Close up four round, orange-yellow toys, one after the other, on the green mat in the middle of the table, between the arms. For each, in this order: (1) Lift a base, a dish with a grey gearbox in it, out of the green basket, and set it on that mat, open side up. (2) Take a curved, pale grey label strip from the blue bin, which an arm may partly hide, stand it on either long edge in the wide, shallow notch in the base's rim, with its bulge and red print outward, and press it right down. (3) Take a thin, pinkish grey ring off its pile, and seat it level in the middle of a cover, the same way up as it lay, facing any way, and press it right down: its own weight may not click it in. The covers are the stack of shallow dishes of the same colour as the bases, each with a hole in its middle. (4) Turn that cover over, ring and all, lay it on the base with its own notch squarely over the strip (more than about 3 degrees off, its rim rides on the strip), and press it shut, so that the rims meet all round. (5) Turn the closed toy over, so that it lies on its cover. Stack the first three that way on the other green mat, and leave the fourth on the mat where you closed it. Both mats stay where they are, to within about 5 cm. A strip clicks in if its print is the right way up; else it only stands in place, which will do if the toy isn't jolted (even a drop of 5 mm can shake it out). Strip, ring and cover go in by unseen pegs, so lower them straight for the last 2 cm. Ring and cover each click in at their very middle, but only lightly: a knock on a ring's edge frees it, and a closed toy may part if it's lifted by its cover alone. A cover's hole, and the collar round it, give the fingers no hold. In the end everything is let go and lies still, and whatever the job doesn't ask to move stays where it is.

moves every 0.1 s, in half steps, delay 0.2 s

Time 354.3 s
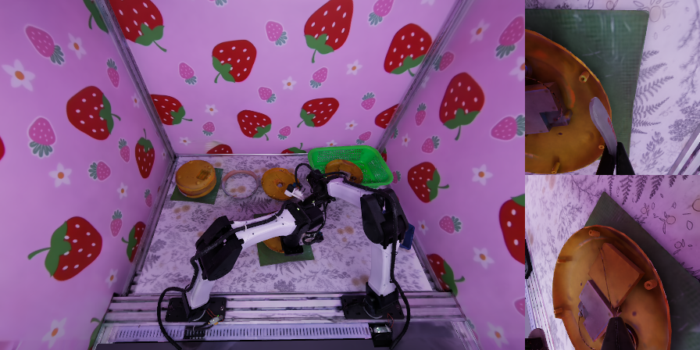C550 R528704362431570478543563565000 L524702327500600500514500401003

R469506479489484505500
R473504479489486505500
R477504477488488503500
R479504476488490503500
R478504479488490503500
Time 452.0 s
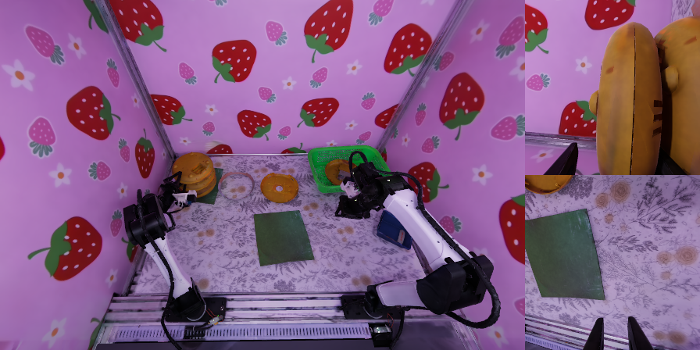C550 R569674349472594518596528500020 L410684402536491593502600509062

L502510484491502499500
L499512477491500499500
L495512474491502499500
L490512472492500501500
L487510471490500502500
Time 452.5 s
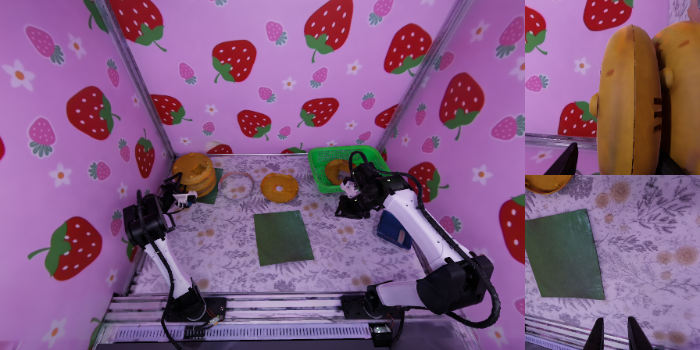C550 R569674349472594518596528500020 L410684401536492593502600508062

L488510468490500502500
L489506470490500502500
L491498473494500502500
L493492479
L493490479497502503500
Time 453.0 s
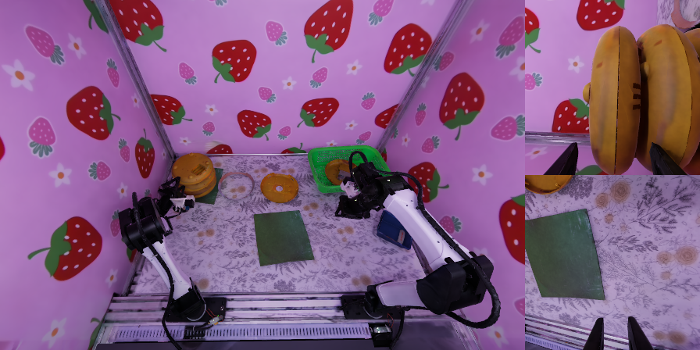C550 R569674349472594518596528500020 L409687397536497593501600503062

L492492477
L492490477
L494490481
L499492487
L500492489
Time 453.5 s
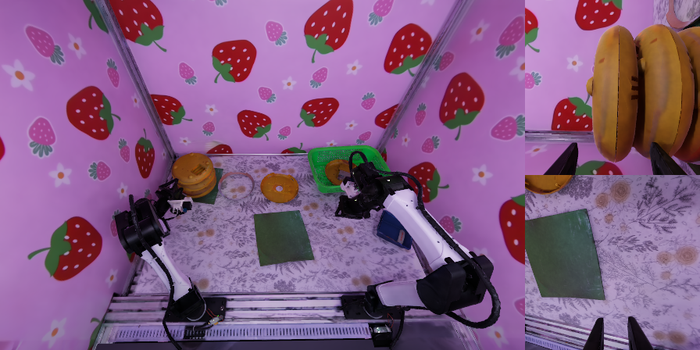C550 R569674349472594518596528500020 L407686394536499593501600500062

L499492492
L499490492
L499490492
L499490492
L498494494
hold
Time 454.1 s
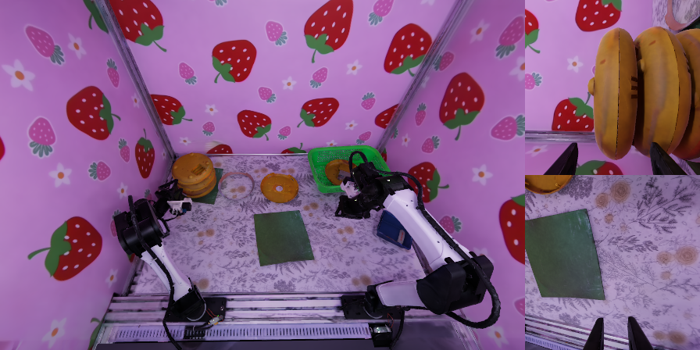C550 R569674349472594518596528500020 L407686393536500593500600500062

hold
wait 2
R505504531504496498500 L498496496496500502500
R508510560508492494500 L496492491493498503500
R512512588511490491500 L494486487493498503500
R510512579512490493500 L495488489494500502500
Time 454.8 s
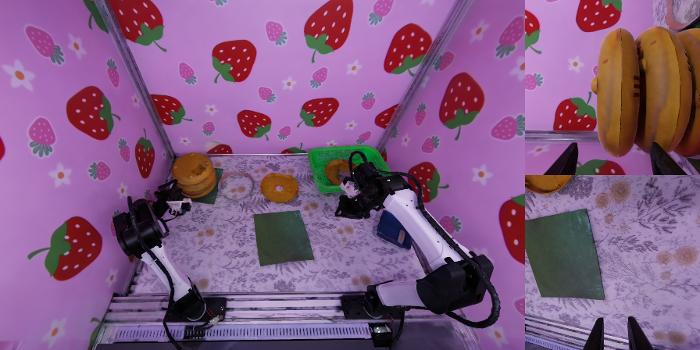C550 R569674349472595518596528501020 L407685392536500593500600500062

R511510582515490494500 L498496490490500498460
R512510584517488493500 L501502491487500495460
R515514600518488492500 L503496488486498493477
R511514582515490494500 L502494490489498496500
R512516584517490493500 L506498493486496488500
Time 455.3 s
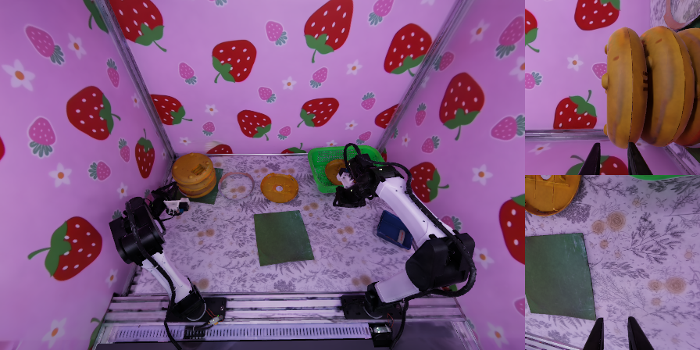C550 R571677363475595521597524507020 L406682390535505593499600495022

R512514588520488491500 L508504494484494483500
R515516605522488491500 L512504493480492478500
R512514584518490490500 L511502495482492479500
R515516585519490488500 L514502496482490477500
R515516590522490484500 L518506497480490474500
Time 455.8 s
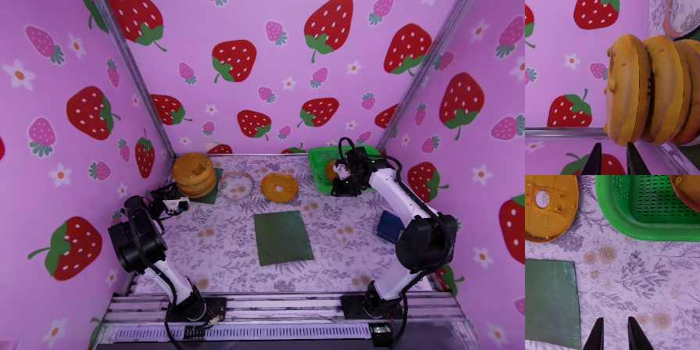C550 R573680378478594528597519514020 L407680387534509594505599489021

R517518606523490482500 L524508496477488471500
R516518587520494485500 L517504499481490476500
R517518586519494483500 L516504497481490476500
R519518590520496481500 L515508496478488475500
R520520607523496477500 L523510492477488471500
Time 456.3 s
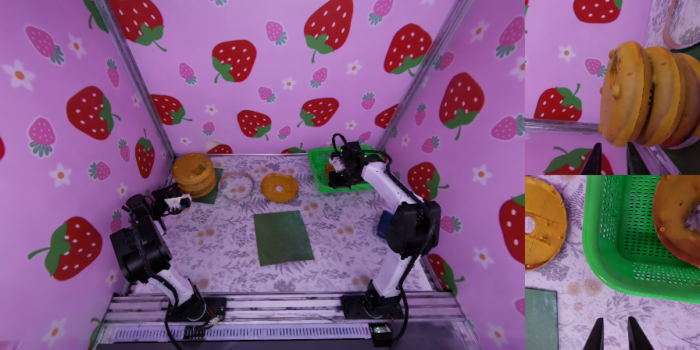C550 R574684392484592535597509521020 L410679385530515594517596480021

R517522586518496481500 L520508496482490477500
R517524584519498483500 L517510495479488476500
R518522588522500484500 L517514495476488475500
R517522606525500483500 L523512492475486472500
R516520587520500487500 L519510494480488478500
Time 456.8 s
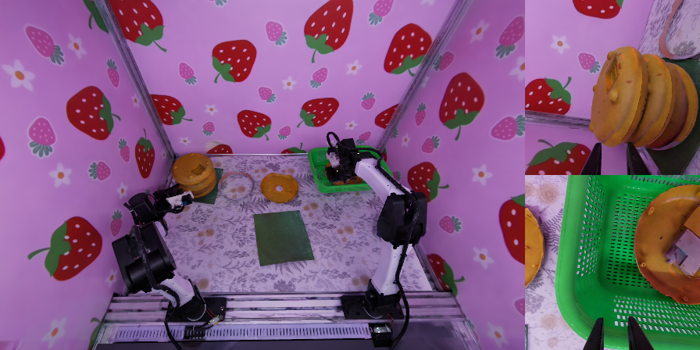C550 R577687405493590544597497523020 L413678384526521594530591471021

R516526587519502489500 L520512491477486477500
R516530589523504492500 L524514490474484474500
R515528591524504494500 L526514489474486474500
R515546574519502494500 L529512487469482470500
R515556561515502496500 L531516482463480466500
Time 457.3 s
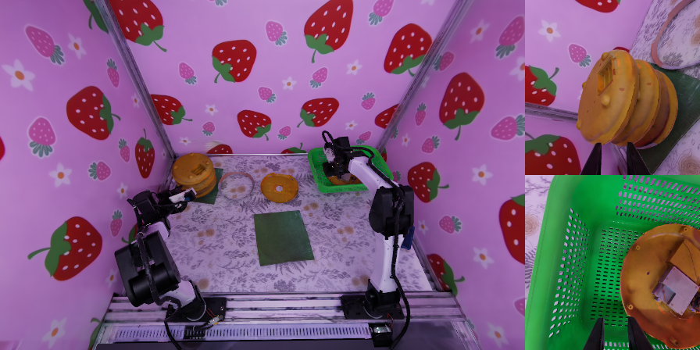C550 R578692419498585553597488522020 L417678382523530593542583463021

R515542544514502496500 L537512480461476465500
R513530529510502498500 L537506480459474465500
R511524519506502498500 L535500481459474465500
R511522515 L533498479457472466500
R512524512 L535498474455472467500
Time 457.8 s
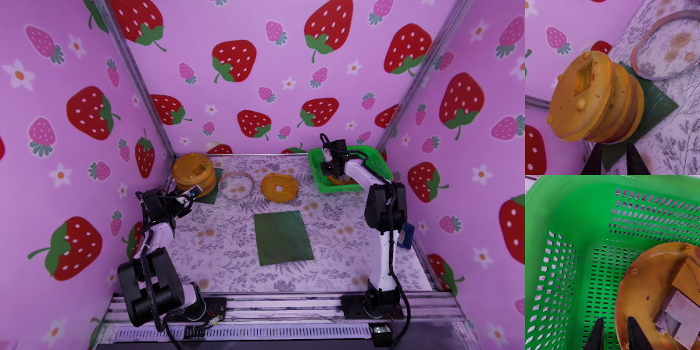C550 R578697427500581559597486520020 L425680377520545587560565453021

R511526510 L538500471455472467500
R509526507 L539500468455472467500
R505520502 L540500467455472467500
R502510499 L542498467456472469500
L542494467456472469500
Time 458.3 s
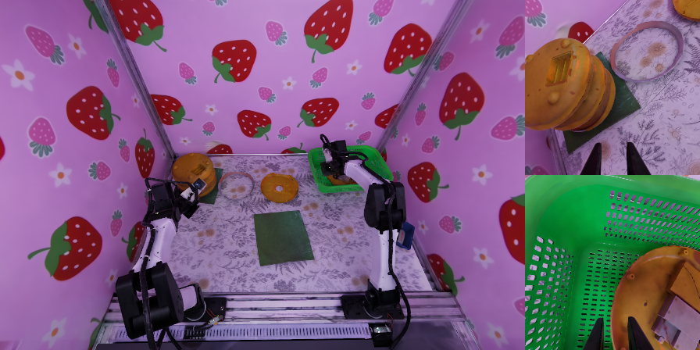C550 R580699428501580560597485519020 L433679372519562576576539448021

L541494465457470471500
L541492465457470471500
L542496467455470471500
L542498467453470472500
L543502468451468473500
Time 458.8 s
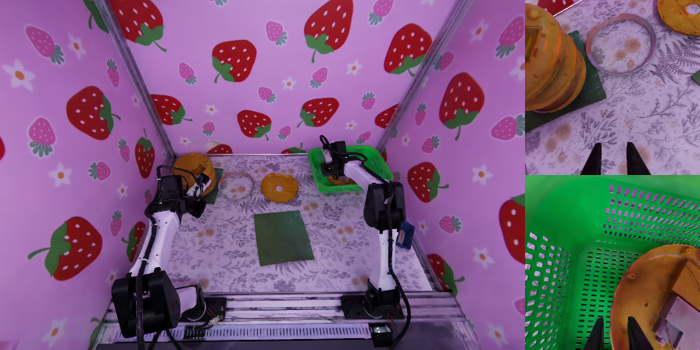C550 R580700428501580560597484519020 L442677366522576561588512454021

L544506466451468473500
L546504465450466476500
L544502466452464479500
L543500468455466482500
L536500472459468485500
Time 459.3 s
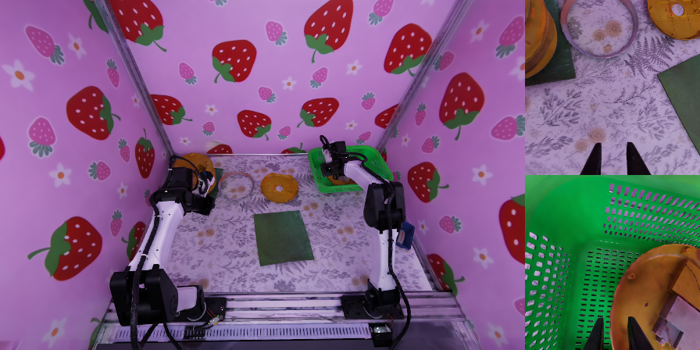C550 R580700428501580560597484519020 L451675359527586543594487469021

L528502475463472490500
L518502486473480494500
L514502487479482496500
L513500490481484497500
L517498493481486497500
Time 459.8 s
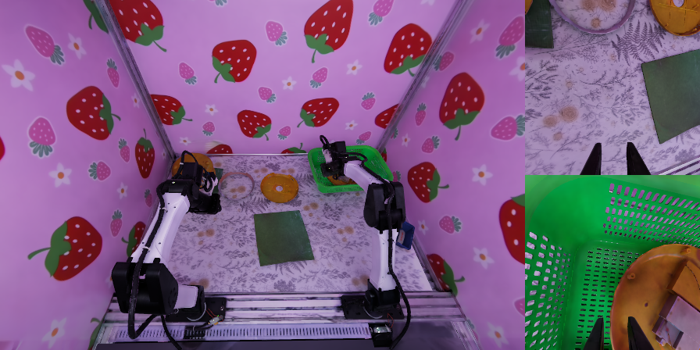C550 R580700428501580560597484519020 L457674354529591529596474487021

L517498495482486499500
L517500495482486499500
L515500494482488499500
L510500498487492499500
L505502502489494500500
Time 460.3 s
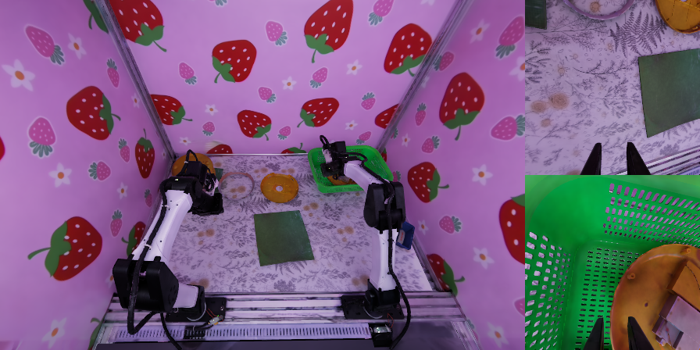C550 R580700428501580560597484519020 L460674352529593523596471497021

L505502502494496501500
L504502505
L505500507
L505500507
L505500507
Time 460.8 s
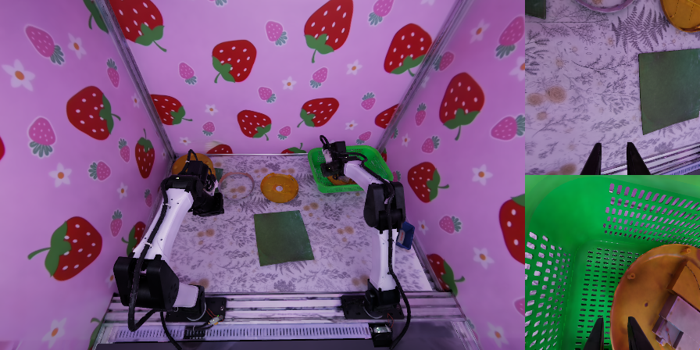C550 R580700428501580560597484519020 L460674351529594521596470501021

L502502504
hold
hold
hold
hold
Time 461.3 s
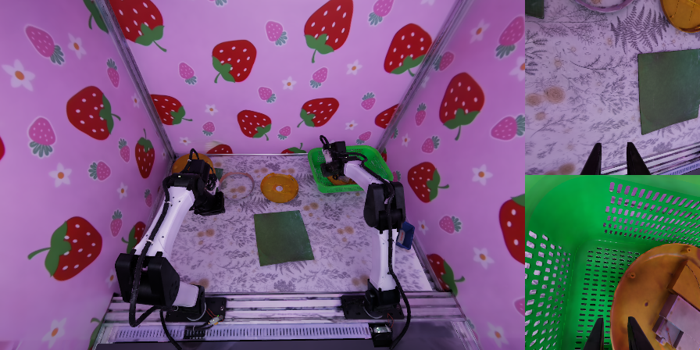C550 R580700428501580560597484519020 L461674352528594520596471502021

hold
R500516500
R501532502500502500500
R502540504
R500538511
R502538514
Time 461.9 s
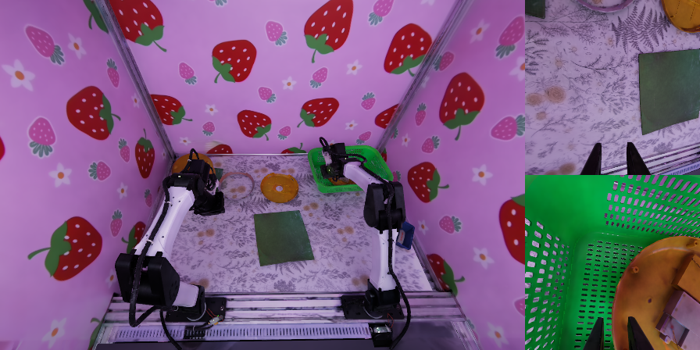C550 R580703427501582558597485520020 L461674352528594520596471502021

R504542515
R503536516
R502532514
R512528512501502491492
R522526510503502481492
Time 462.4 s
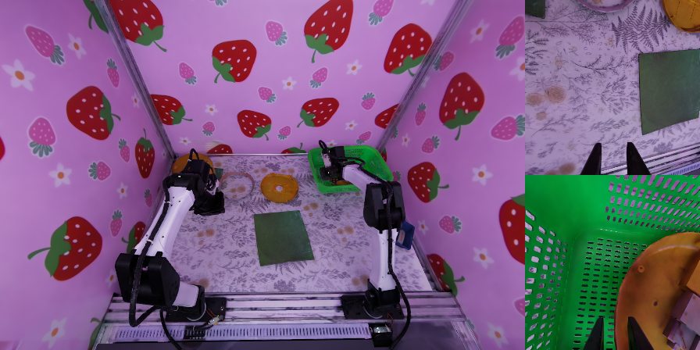C550 R580706427501581559597484519020 L461674352528594520596471502021

R529526512504502474495
R529526512504500474500
R526522510503500477500
R524522509504500479500
R524522511504502479500
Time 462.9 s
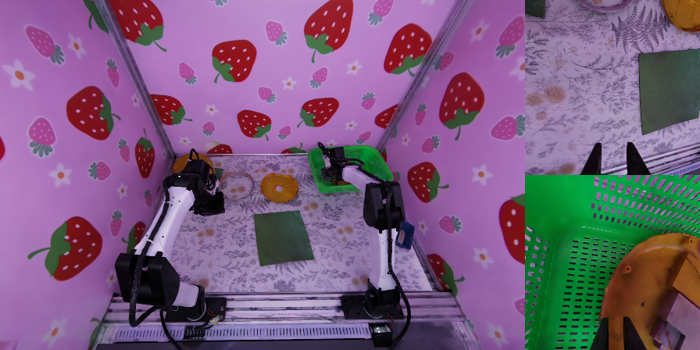C550 R584707428509579561595475518012 L461674352528594520596471502021

R524522511505502476500
R520518511505502482500
R515520509503500486500
R508518509502500490500
R507516510503500492500
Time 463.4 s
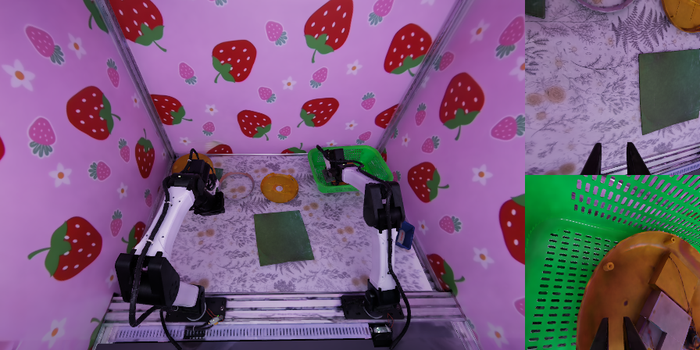C550 R588708428518576562592464517012 L461674352528594520596471502021

R507516510503500492500
R504518509502500495500
R501518508
R501518508
R501518508
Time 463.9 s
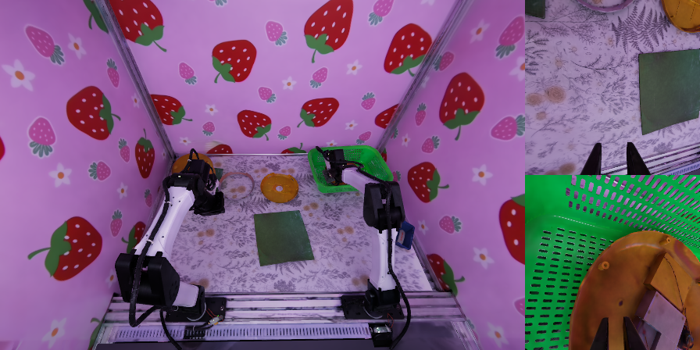C550 R589708428521575563590461517012 L461674352528594520596471502021

R501518506
R499516503
R499508503
hold
R499496503
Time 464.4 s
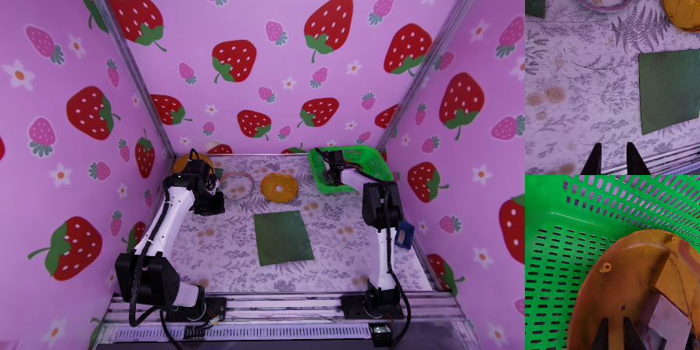C550 R589710429521575563590460517012 L461674352528594520596471502021

hold
hold
R498498501500500500488
R498498501500500500488
hold
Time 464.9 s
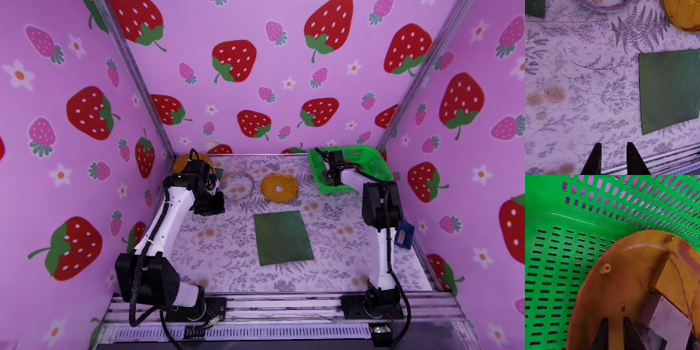C550 R589710429522575563590460517007 L461674352528594520596471502021

hold
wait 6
R500498500500500500524
R500498500500500500524
R500498500500500500517
hold
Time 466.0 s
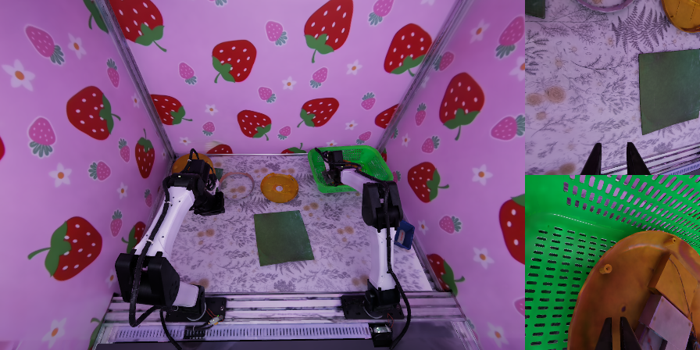C550 R589710429522574563590459517015 L461674352528594520596471502021

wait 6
R499486498
R499472498
R493464499498500505500
R487454499500500511500
R473458498501500522500
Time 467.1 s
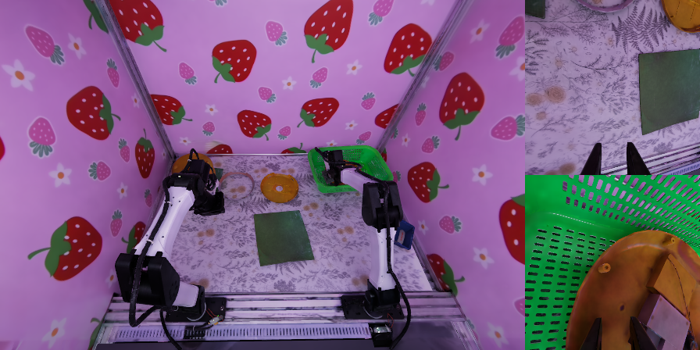C550 R589709429522575562590459517024 L461674352528594520596471502021

R465466495499500529500
R470468496500500524500
R471466497502500525500
R473468498502500525500
R473470498502500525500
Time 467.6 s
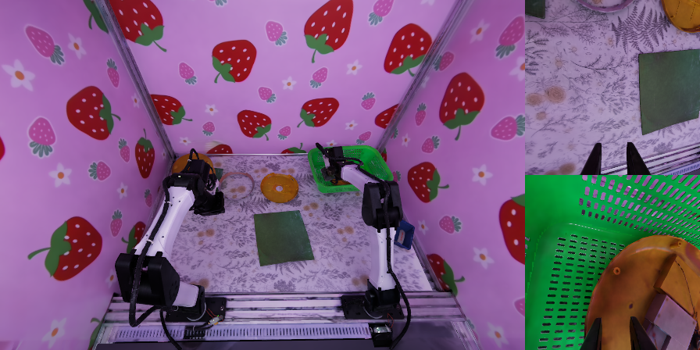C550 R586707429516578560593467519024 L461674352528594520596471502021

R478466501504500520500
R481472502503500518500
R483478501504500515500
R485482500504500514500
R487480501504500514500
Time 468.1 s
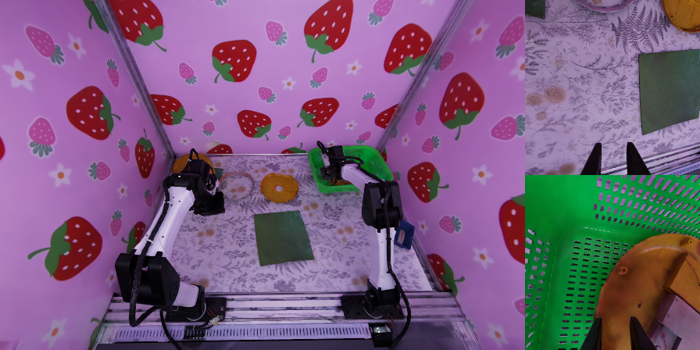C550 R582707428508581559595477519024 L461674352528594520596471502021

R487480501503500512500
R487480501503500512500
R489480500505500511500
R492478501504500509500
R494478501503500507500
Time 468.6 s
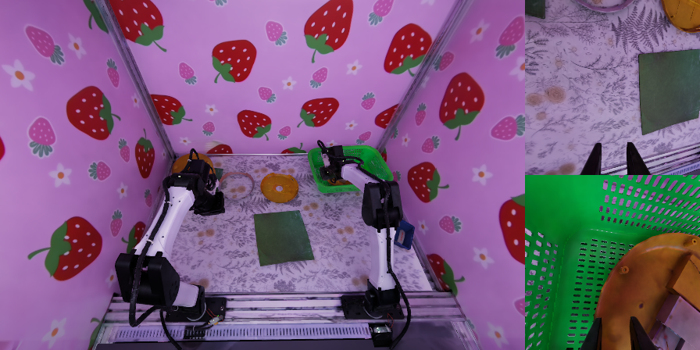C550 R581707428505581558596480518024 L461674352528594520596471502021

R494478501503500507500
R494478501503500507500
R496478502504500505500
R498480501
R501480502
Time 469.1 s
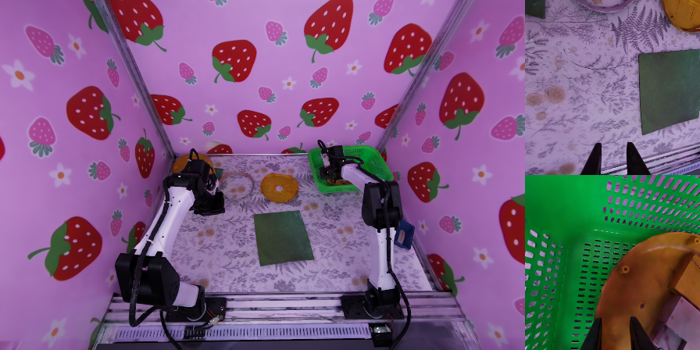C550 R580707428503581558597483519024 L461674352528594520596471502021

R501482502
R503488501
R504496500
R504502500
R504504498
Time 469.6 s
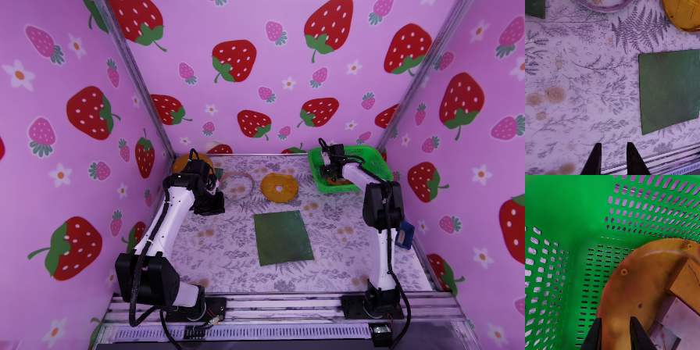C550 R579704428501580560597484519024 L461674352528594520596471502021

R504504498
R502504499
R502504499
R502504499
R502504499
R502504499
R500504500
R500504500500500500526
R500504500500500500526
R500504500500500500514
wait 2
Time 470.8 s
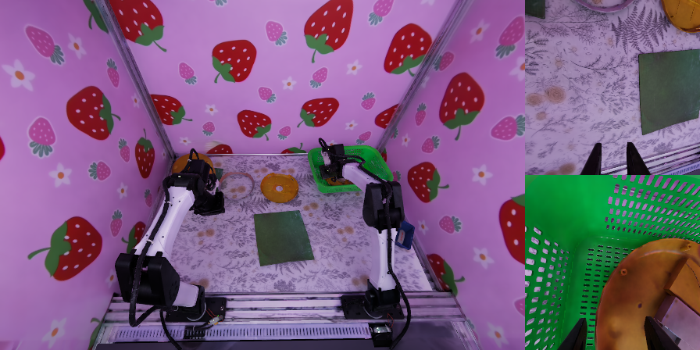C550 R579704428501580560597484519049 L461674352528594520596471502021

hold
R501502502500502504500
R501502502499504509500
R499504503498504512500
R497506503498504512500
R500512504498504510500
R500518504499502507500
R500524504498502505500
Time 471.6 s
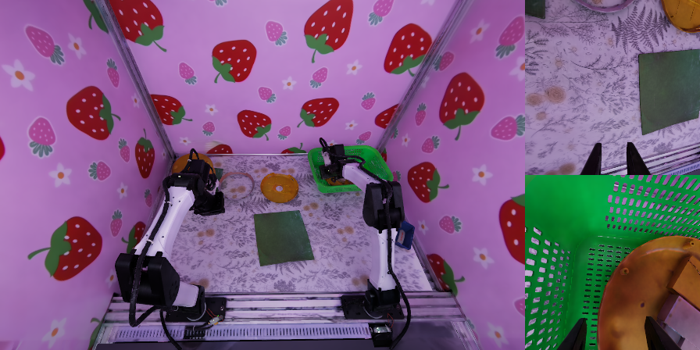C550 R579704428500580560598487517049 L461674352528594520596471502021

R500530504
R501532502
R500540500
R502544499495500504500
R502544499494500502500
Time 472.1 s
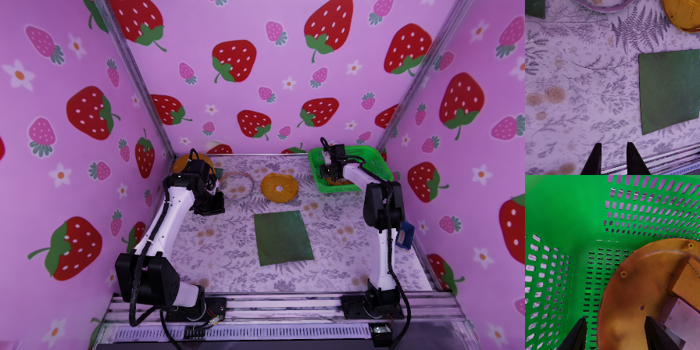C550 R579704429499579561598489516049 L461674352528594520596471502021

R502544499494500502500
R500540500494500502500
R499542498493500503500
R501542497493500503500
R501542497493500503500
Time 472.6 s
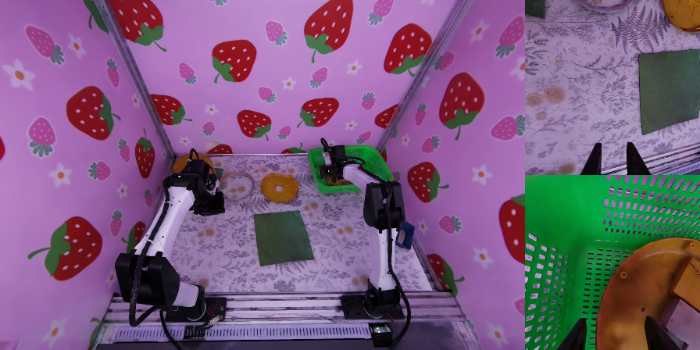C550 R579705429499579562598489516049 L461674352528594520596471502021

R501542497492500501500
R500542496492500501500
R500536496492500501500
R499522498
R500504500
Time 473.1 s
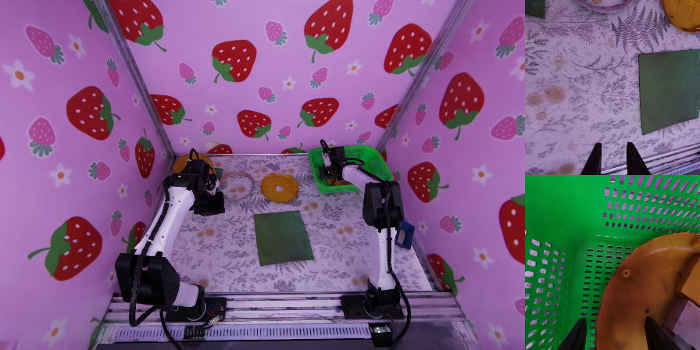C550 R579709429498580560598490516049 L461674352528594520596471502021

hold
R498494501
R500496500
R501494502
R501494502
R501494502
R501494502
R499496503
R499496503
hold
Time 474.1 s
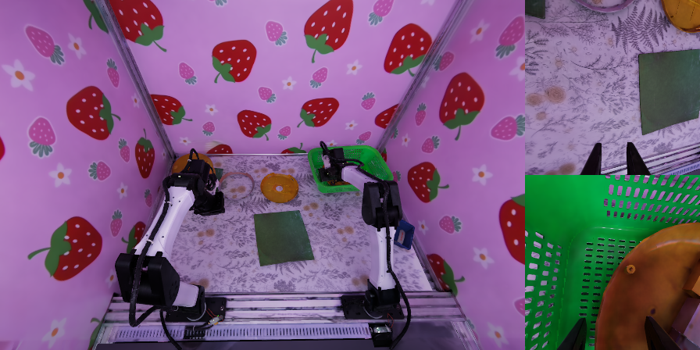C550 R579711429498581558598491516049 L461674352528594520596471502021

hold
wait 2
R506500499501500493493
R513500501503500486493
R518500501505500481487
R522500501505500476491
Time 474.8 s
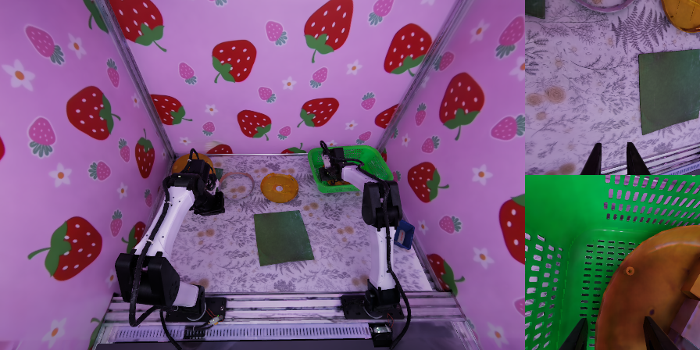C550 R579710429498581559598491516045 L461674352528594520596471502021

R527500502506500473487
R529500501507502471491
R530502500506502469488
R528502499506502469492
R522500499505500476500
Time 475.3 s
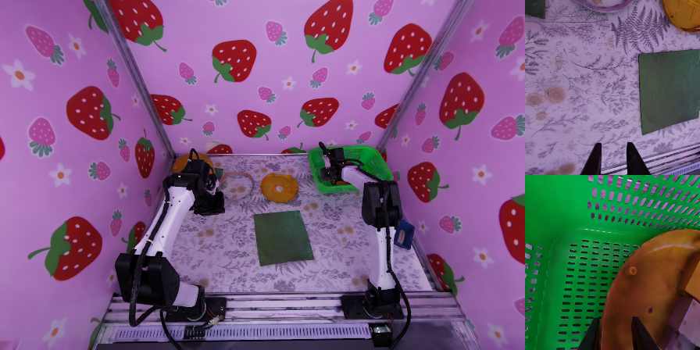C550 R583710430507580560597480515025 L461674352528594520596471502021

R521500498505500476494
R522500499506500473495
R519500498505500476500
R514498498505500481500
R510498498504500485500
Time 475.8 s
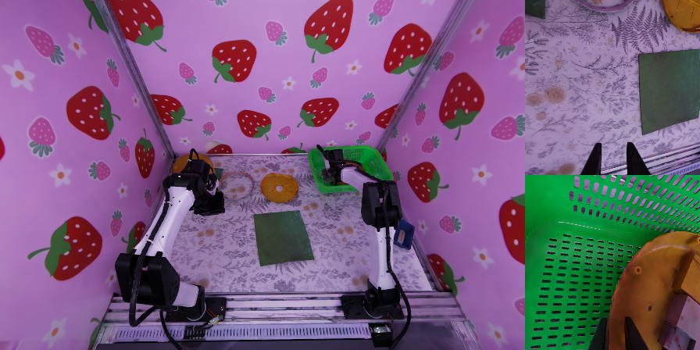C550 R587711430517577561593468515015 L461674352528594520596471502021

R507498497503502488500
R507498497504502489500
R505498496502502490500
R503500497503500492500
R501498497502500495500
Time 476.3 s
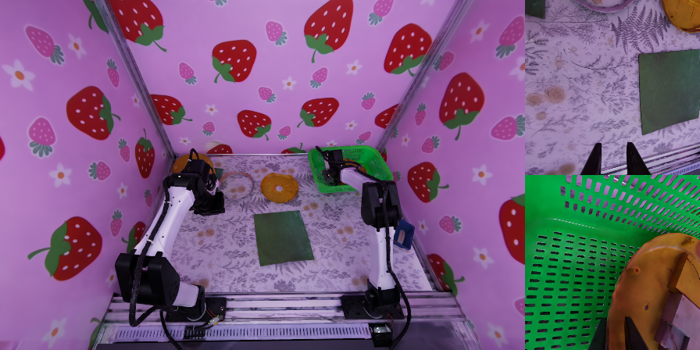C550 R589710430521576562592463515015 L461674352528594520596471502021

R500494500
R499490503
R499490503
R498490501
R498492501
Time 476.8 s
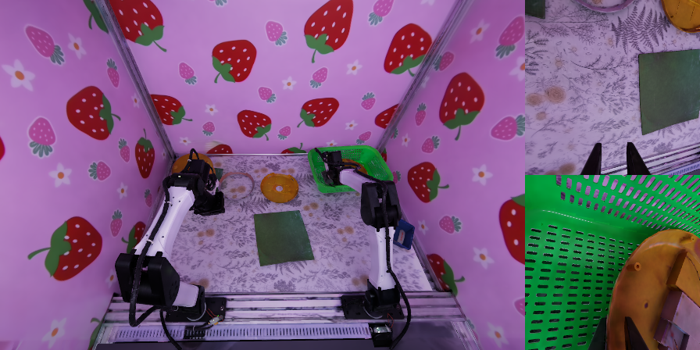C550 R589711429524575562590460514015 L461674352528594520596471502021

R497492499
R498492501
R498494501
R498492501
R498494501
R496488500
R496486500
R496488500
R497494499
hold
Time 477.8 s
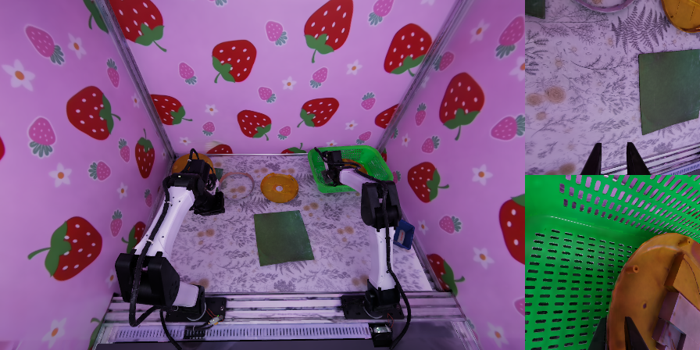C550 R589710430523574563590460514015 L461674352528594520596471502021

hold
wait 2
R501498497497500499485
R500498500500500500485
R501496502
R501496502
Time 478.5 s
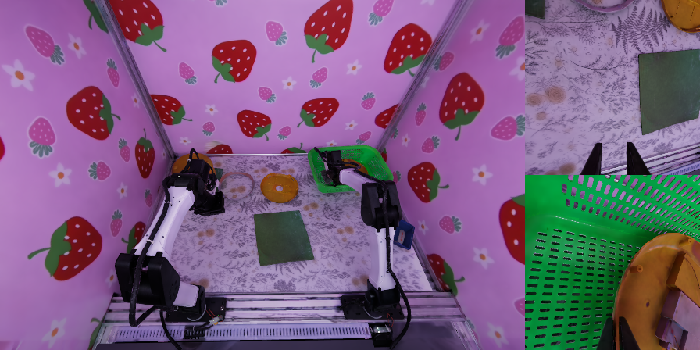C550 R588710429523574563590459515005 L461674352528594520596471502021

R501496502
R501496502
R501496502
hold
R501496502
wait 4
R500468496
R502440490
R503408488
R502388490
R501374493
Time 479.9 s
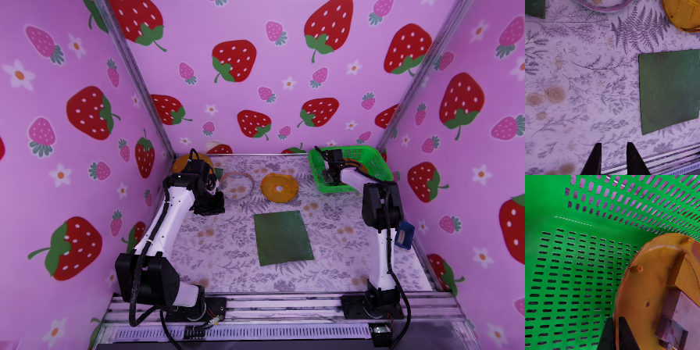C550 R588706428523575562590460516005 L461674352528594520596471502021

R502372488
R501418487
R501464487495502498496
R502504488490502498496
R501520493490502498496
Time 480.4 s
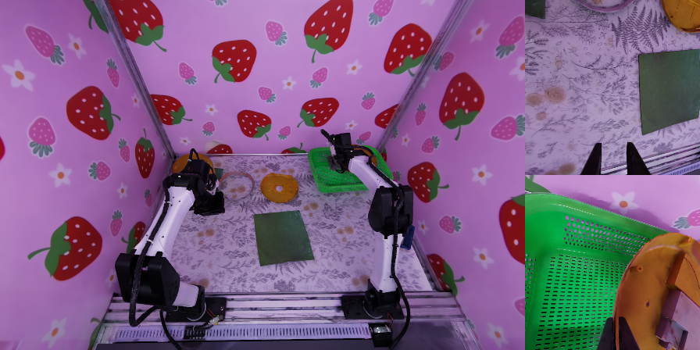C550 R588682428522572566591460513005 L461674352528594520596471502021

R500514500495500498496
R498510505
R499508507
R499510507
R500512504
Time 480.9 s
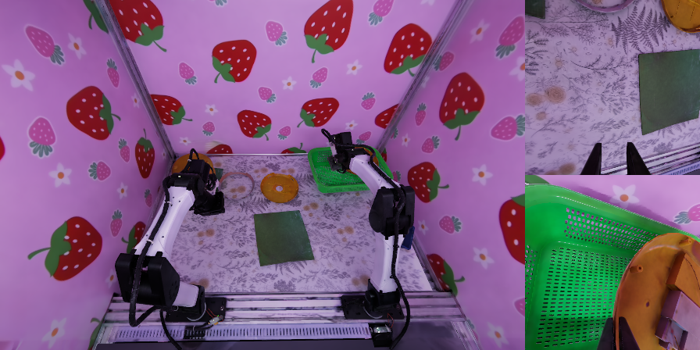C550 R589682425522574563591460515005 L461674352528594520596471502021

R499518503
R501518502
R501512502
R503504501
hold
